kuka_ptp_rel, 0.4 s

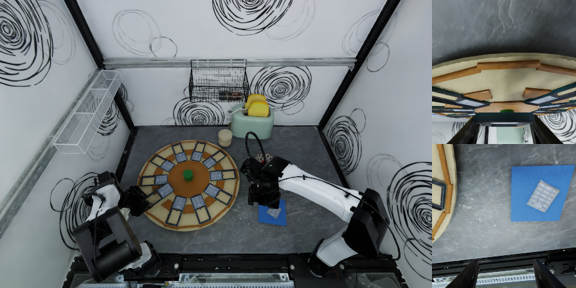R joints 47 91 74 -74 -1 55, 191 -105 142, 0 0 -100, -17 -99 0, 63. L joints 32 78 44 -50 29 -97, 230 360 83, 34 -36 -87, 76 64 3, 53. Camera -123 66 885, 64 0 -77, 0 -100 0

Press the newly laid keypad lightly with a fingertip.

R: PTP_REL {A1 -0.06, A2 -0.33, A3 -0.21, A4 0.17, A5 0.13, A6 -0.01}
R: GRIP(62.9)
L: PTP_REL {A1 0.19, A2 1.85, A3 -2.28, A4 4.08, A5 -0.29, A6 -0.06}
L: GRIP(42.5)
